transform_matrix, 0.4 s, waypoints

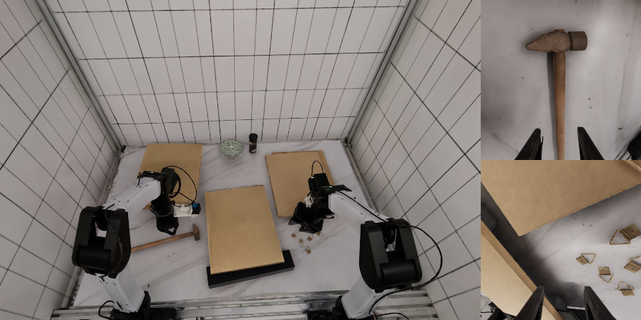R 299 -195 69, 4 39 -92, -37 -85 -38, 43. L 277 255 76, -14 -5 -99, -94 -30 15, 34. Camera -113 1 919, 65 1 -76, 2 -100 0
right matrix: 0.928 -0.370 0.045 0.299 -0.357 -0.847 0.393 -0.195 -0.107 -0.381 -0.918 0.069; gripper: 0.043
left matrix: 0.299 -0.943 -0.143 0.277 -0.954 -0.296 -0.046 0.255 0.001 0.151 -0.989 0.076; gripper: 0.034

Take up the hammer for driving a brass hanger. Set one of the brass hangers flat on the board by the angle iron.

right matrix: 0.813 -0.581 0.041 0.289 -0.581 -0.804 0.124 -0.234 -0.039 -0.125 -0.991 0.061; gripper: 0.042
left matrix: 0.304 -0.941 -0.147 0.277 -0.953 -0.300 -0.048 0.254 0.002 0.155 -0.988 0.076
